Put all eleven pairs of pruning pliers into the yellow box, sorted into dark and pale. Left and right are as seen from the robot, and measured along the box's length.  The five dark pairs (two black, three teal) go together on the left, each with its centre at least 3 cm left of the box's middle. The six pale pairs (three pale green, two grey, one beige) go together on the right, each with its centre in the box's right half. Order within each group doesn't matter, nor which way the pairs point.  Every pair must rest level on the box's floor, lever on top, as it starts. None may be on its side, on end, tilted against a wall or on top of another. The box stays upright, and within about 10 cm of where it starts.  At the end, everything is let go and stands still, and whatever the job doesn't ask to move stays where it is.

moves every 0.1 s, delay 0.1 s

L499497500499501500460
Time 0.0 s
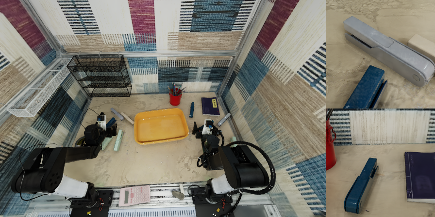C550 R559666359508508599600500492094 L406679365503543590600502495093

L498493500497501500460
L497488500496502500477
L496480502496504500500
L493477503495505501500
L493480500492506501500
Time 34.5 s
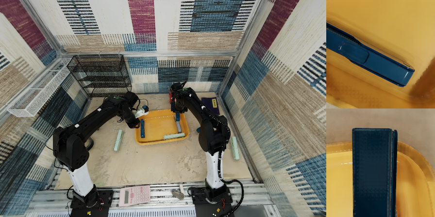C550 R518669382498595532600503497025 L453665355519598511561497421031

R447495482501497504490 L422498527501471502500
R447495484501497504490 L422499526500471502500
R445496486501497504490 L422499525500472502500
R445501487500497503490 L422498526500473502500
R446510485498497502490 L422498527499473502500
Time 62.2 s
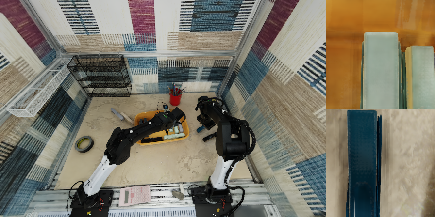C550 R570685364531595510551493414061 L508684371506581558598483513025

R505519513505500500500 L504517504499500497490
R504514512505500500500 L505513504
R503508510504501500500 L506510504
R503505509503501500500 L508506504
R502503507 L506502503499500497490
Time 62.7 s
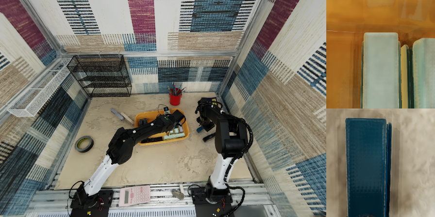C550 R571692366531594513551495414061 L509689371506581558598483513025

R502502506 L503500502
R502502505
R502502505 L500502500
R502501505 L500502500
R502500503 L500502499
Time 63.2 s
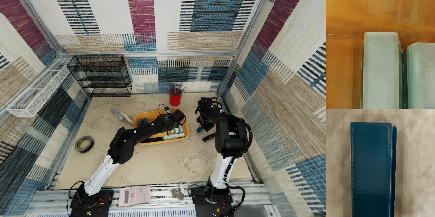C550 R571693366531594513551496414061 L510689372508581558597481513025

R501499503
R501498503
R500498502
R500498502
R500498502
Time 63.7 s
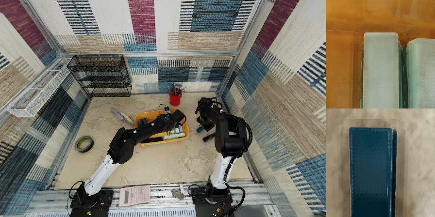C550 R572693367531594514550496414061 L511690372509581557597480513025

R500498502
hold
hold
hold
hold
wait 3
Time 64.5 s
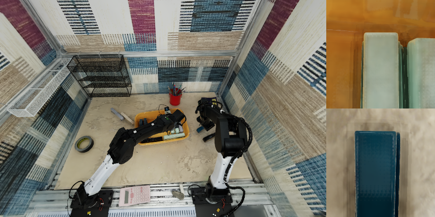C550 R572692367531594514550497414061 L511690371509582557597480513025

hold
hold
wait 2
R500501499500500500460 L500499501501500500514
R500500499500500500460 L500499501501500500506
R500500499500500500460 L501498501501500500505
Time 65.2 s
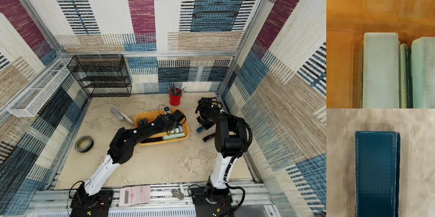C550 R572692367531594514550497414034 L510690371508582557597481513030

R500500499500500500475 L501497501
R500500499500500500476 L501497501
R500500499500500500476 L501497501
L501497501
L502495502
L502492503
R500488499 L503483503
R500475499 L502478503
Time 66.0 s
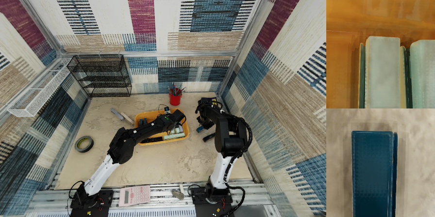C550 R572692367531594514550497414025 L511689372509581558597480513031

R496453500500497500490 L495470496
R492432501502494501490 L487468488498499503500
R470428501504486501490 L469464481495494504500
R450433497503480502490 L456449480496491502500
R427457493501473502490 L436447485496485499500
